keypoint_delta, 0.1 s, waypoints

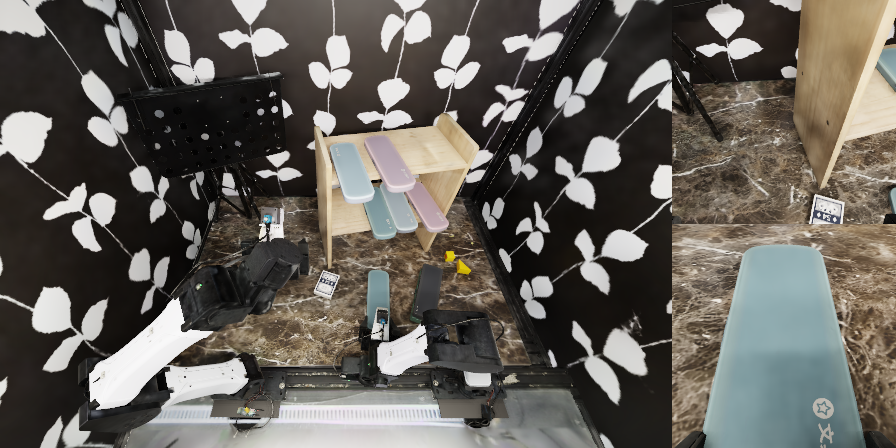R 147 865 312, 12 39 91, 99 -2 -12, 74. L -112 498 352, 6 44 90, 100 -1 -6, 88. Camera 887, 1 77 64, 100 -1 0

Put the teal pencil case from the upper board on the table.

R497502498477500499511510496 L501499501502501500493501498
